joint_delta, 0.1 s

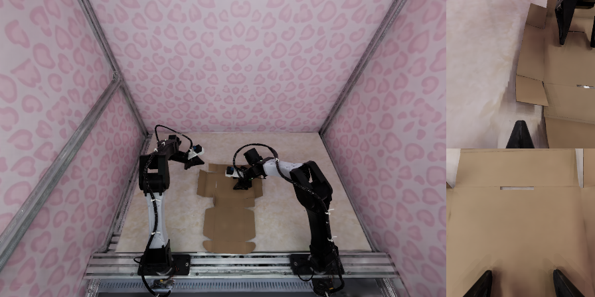R joints 29 126 83 -25 -31 -53, 371 4 16, 2 61 -80, 100 -3 0, 61. L joints 2 139 106 -53 57 86, 475 186 52, 7 -84 -55, -100 -9 1, 0. Camera -113 73 892, 63 0 -77, 0 -100 0

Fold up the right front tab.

R503507499487521501499 L492517461565495488500
